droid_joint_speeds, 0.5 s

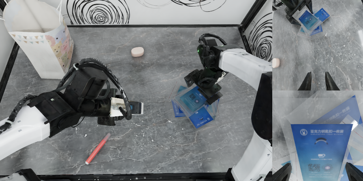R joints 7 113 78 -55 0 61, 351 -261 39, -2 0 -100, -82 -57 2, 92. L joints -43 76 51 -22 20 51, 233 21 169, 25 -68 -69, -93 4 -37, 25. Camera 3 1 721, 47 -1 -88, 0 -100 1

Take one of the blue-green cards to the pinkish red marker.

[0.00, 0.01, 0.00, 0.01, 0.00, 0.00, 0.01, 0.00, 0.00, 0.00, 0.00, 0.00, 0.00, 0.74]
